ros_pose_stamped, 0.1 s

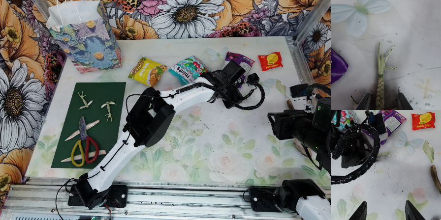R 234 -279 160, 73 11 -67, 14 -99 0, 46. L 377 -212 17, 19 -60 -78, -95 -32 2, 34. Camera -20 30 702, 45 7 -89, 3 -100 -6
right_pose: {position: {x: 0.2343, y: -0.2789, z: 0.1599}, orientation: {x: -0.912, y: -0.065, z: -0.405, w: 0.030}}
right_gripper: {position: 0.0460}
left_pose: {position: {x: 0.3767, y: -0.2116, z: 0.0171}, orientation: {x: 0.766, y: -0.549, z: 0.267, w: 0.201}}
left_gripper: {position: 0.0341}

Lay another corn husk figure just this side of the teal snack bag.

right_pose: {position: {x: 0.2341, y: -0.2789, z: 0.1596}, orientation: {x: -0.912, y: -0.064, z: -0.404, w: 0.030}}
right_gripper: {position: 0.0457}
left_pose: {position: {x: 0.3803, y: -0.2146, z: 0.0338}, orientation: {x: 0.760, y: -0.549, z: 0.283, w: 0.203}}
left_gripper: {position: 0.0339}
